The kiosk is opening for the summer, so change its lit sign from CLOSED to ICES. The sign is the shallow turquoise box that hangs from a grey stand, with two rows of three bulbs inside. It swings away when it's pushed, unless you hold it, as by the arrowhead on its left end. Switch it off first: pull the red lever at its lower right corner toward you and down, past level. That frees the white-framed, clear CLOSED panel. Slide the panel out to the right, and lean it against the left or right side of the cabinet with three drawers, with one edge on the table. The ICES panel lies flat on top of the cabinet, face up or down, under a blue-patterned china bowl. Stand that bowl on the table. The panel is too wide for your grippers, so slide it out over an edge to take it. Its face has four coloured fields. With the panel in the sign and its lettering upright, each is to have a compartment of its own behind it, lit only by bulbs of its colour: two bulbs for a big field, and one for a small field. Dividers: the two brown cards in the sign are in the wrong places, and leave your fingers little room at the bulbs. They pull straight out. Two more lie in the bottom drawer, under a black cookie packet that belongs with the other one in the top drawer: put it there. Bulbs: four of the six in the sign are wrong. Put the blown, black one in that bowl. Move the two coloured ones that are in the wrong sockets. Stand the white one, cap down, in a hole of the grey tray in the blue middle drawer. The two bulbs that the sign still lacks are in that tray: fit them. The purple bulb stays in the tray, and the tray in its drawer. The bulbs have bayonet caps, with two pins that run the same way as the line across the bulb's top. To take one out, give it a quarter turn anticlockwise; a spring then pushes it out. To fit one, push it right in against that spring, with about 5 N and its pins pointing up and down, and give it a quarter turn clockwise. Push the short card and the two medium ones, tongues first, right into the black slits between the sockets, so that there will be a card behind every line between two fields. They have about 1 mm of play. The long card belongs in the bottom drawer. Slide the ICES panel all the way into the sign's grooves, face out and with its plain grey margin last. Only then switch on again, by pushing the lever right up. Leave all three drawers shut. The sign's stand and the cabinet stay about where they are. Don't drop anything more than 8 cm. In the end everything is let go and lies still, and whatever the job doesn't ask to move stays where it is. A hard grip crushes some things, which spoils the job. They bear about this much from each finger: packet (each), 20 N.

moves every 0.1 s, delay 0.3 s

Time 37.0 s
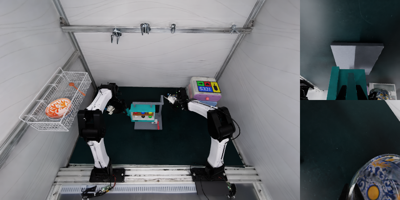C551 R549701403469576557560469574009 L466688370541591497502502600010

R493510514506495502500
R494509515506497502500
R495508514507497502500
R496507513507498502500
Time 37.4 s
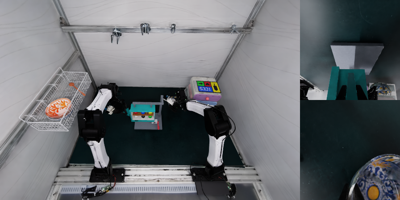C551 R548707403466578552555472578009 L466688370541591497502502600010

R496508513507498502500
R497508511506498502500
R497509511505498502500
R497510510505498502500
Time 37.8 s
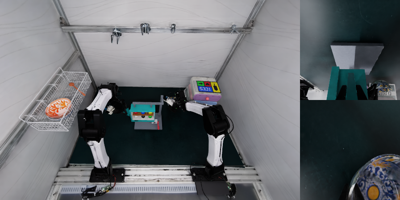C551 R547709404465578553554471579009 L466688370541591497502502600010

R497508510505498501500
R497506510505498501500
R497504509505498501500
R497502510506498502500
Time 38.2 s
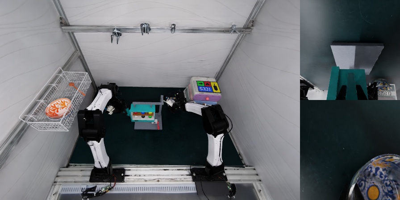C551 R547712405465577553554471579009 L466688370541591497502502600010

R497502510506498502500
R497502509505498501500
R498502508504499501500
R498501506503499501500
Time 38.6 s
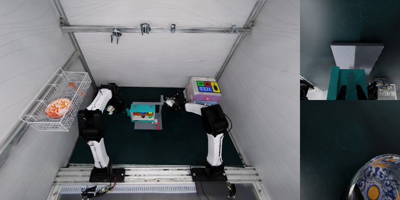C551 R547712405465577553554471579009 L466688370541591497502502600010

R499501504
hold
hold
hold
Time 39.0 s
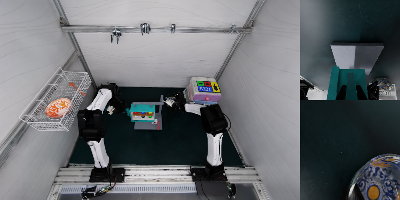C551 R547713407463574556553468578009 L466688370541591497502502600010

hold
R501501499500500500518
R501501499500500500518
R501502498499500500512
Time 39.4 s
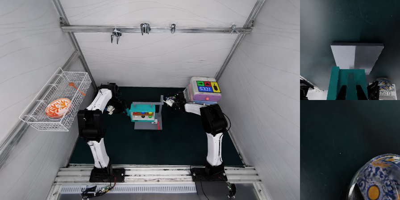C551 R546713407463574556553468578009 L466688370541591497502502600010

R501505495497501499500
R501505494497501499500
R501505494497500499500
R504497490497500499500
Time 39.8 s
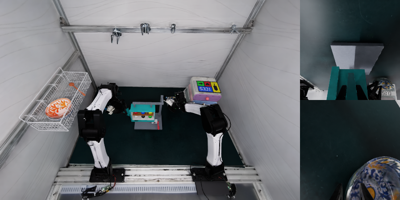C551 R546712408462572558553466577025 L466688370541591497502502600010

R507487486
R511476482499501500500
R513463481
R513460483505506503500
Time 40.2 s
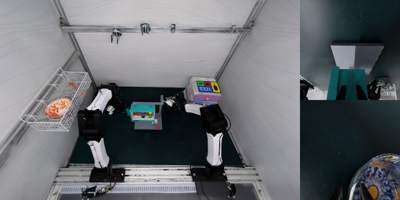C551 R547714406463575555553468579025 L466688370541591497502502600010

R511466484508510505500
R510477484510516507500
R510480489514520509500
R509477493517524510500
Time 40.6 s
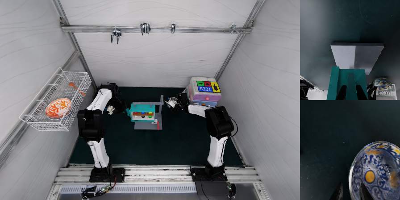C551 R551708400464575556555468577025 L466688370541591497502502600010

R506471496521525512500
R505464501524527513500
R507461502525528514500
R508461502525528514500
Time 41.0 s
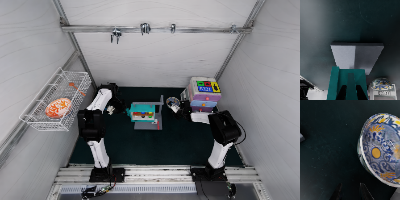C551 R555711391471571564568468566025 L466688370541591497502502600010

R510461501525529514500
R512462500525529514500
R513463499525528515500
R516463499524528515500
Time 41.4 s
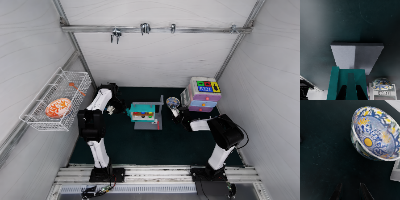C551 R557710386483560578583466544025 L466688370541591497502502600010

R517466499523527515500
R518470498521525514500
R518475496519524513500
R520482495517522511500
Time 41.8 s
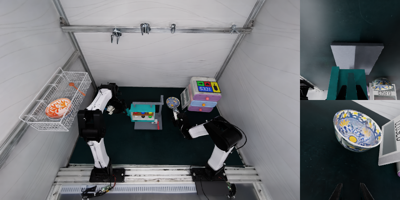C551 R560706382499544590593468516025 L466688370541591497502502600010

R520485495515521511500
R525486495515521511500
R529486495516521512500
R537489497516520512506
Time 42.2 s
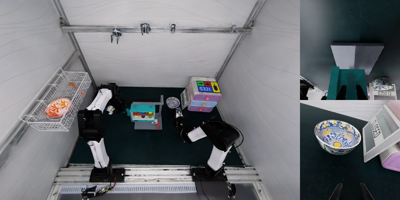C551 R564703380511533594597474498025 L466688370541591497502502600010

R544492500515518511506
R540490503513515510500
R540489508512511509500
R538489511510507508500
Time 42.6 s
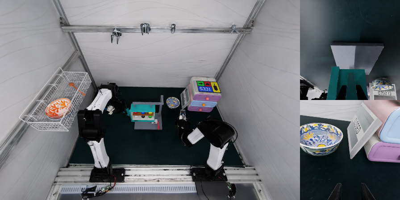C551 R572704378524526593596482480029 L466688370541591497502502600010

R541494512508504507500
R529494510507501505500
R525495511506498504507
R523495512506497504507
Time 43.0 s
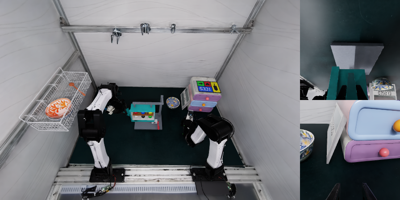C551 R587705379534522591594489468030 L466688370541591497502502600010

R525496512506498504500
R523496510505499503500
R511494508505497502500
R507492509506497501500
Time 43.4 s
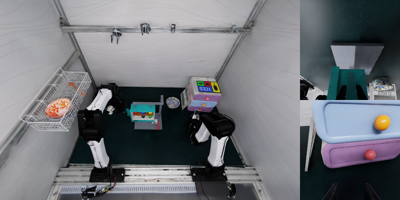C551 R598706382535522591594493466037 L466688370541591497502502600010

R508492508506498501500
R510493508505499501500
R510491508505500501500
R508490509506500501500
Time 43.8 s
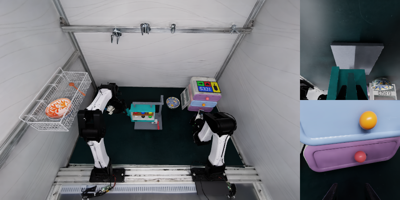C551 R604708383534522591594496466037 L466688370541591497502502600010

R507491509505500500500
R508491509505500500500
R509491509505500500500
R507491508505500500500
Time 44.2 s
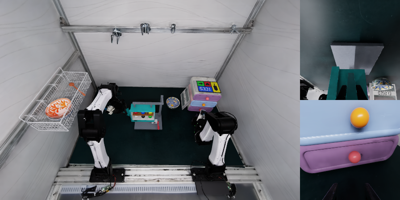C551 R607709383533523591594497467037 L466688370541591497502502600010

R503491507505500500500
R500490506505500500500
R500489506505500500500
R501489506505501500500
